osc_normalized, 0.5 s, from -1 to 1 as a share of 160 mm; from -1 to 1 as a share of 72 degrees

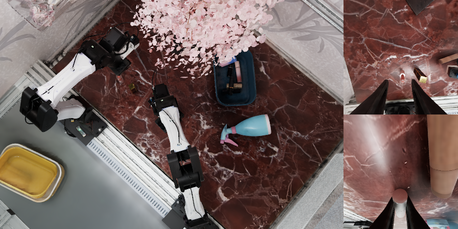R 215 11 14, -2 -18 -98, 100 -9 0, 22. L 252 302 142, 27 -2 -96, -9 -100 0, 47. Camera 83 -92 1336, 12 10 -99, 67 -74 1

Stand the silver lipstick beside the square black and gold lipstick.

[0.006, 0.212, 0.274, 0.217, -0.025, -0.100, 1.00, 0.000, 0.000, 0.000, 0.000, 0.000, 0.000, 0.00]
